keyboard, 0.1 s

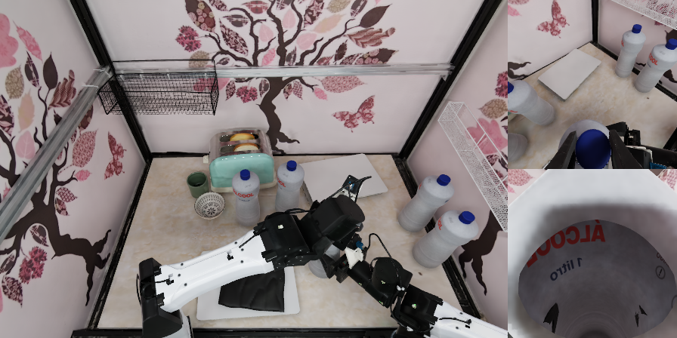R 190 716 345, -59 18 78, 80 -1 61, 77. L 192 557 345, 54 52 66, 77 2 -64, 31. Camera 918, -2 75 66, 100 2 0

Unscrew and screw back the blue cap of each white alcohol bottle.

R> x40 L> a3 s4 x31
